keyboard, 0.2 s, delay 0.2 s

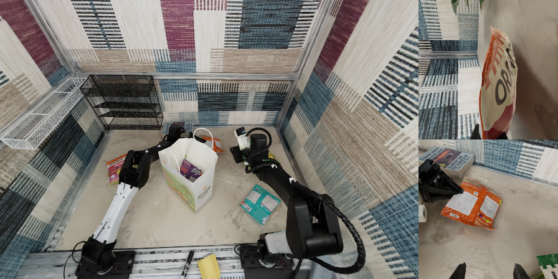R 135 626 525, -35 52 78, 91 0 41, 41. L -24 746 669, 95 23 21, -21 97 -10, 11. Camera 807, 1 73 68, 100 -1 0

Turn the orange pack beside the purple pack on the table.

L> x3
